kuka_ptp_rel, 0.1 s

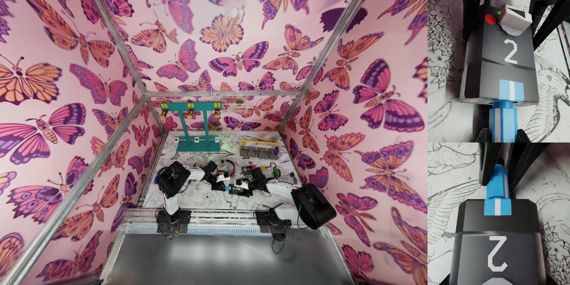R joints 24 79 21 -10 -41 -55, 166 -110 17, 1 72 -69, 100 -4 -3, 64. L joints -41 107 47 -10 51 30, 171 -13 18, -33 -74 -59, -89 4 45, 21. Camera -107 35 872, 63 3 -78, 2 -100 -2

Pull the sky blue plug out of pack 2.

R: PTP_REL {A1 0.02, A2 -0.06, A3 -0.05, A4 0.05, A5 0.01, A6 0.10}
R: GRIP(50.2)
L: PTP_REL {A1 -0.39, A2 -0.74, A3 -0.96, A4 1.55, A5 -0.95, A6 -0.09}
L: GRIP(5.2)
